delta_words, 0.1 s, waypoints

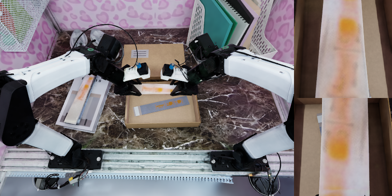R 76 580 360, -63 78 1, 2 0 100, 36. L -58 577 364, 66 75 -3, -3 -1 -100, 42. Camera 713, -4 87 49, 100 4 0

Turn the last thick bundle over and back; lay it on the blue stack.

R left 2 up 1 ccw 1 tipleft 1 open 39 L left 1 down 2 near 1 tipaway 1 tipleft 1 close 10
